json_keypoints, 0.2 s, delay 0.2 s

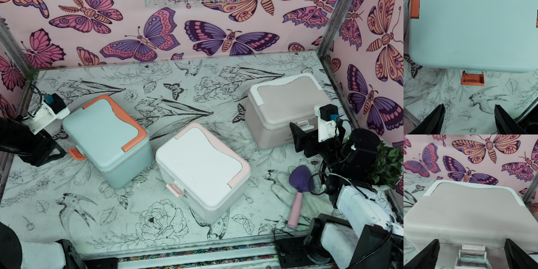R 300 -327 155, 96 20 -20, 23 -97 10, 76. L 267 325 193, 27 -31 -91, -74 -68 1, 59. Camera -128 5 782, 55 -6 -83, -10 -99 0
{"right": {"points": [184.5, -351.9, 178.9, 288.6, -280.8, 150.4, 310.4, -373.9, 159.8]}, "left": {"points": [233.7, 362.4, 302.3, 237.6, 298.4, 193.4, 295.8, 352.0, 192.8]}}

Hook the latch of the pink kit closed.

{"right": {"points": [177.7, -350.0, 160.3, 280.8, -279.8, 125.9, 300.4, -374.1, 127.2]}, "left": {"points": [229.1, 360.9, 301.9, 234.5, 293.3, 195.3, 294.2, 345.9, 194.6]}}
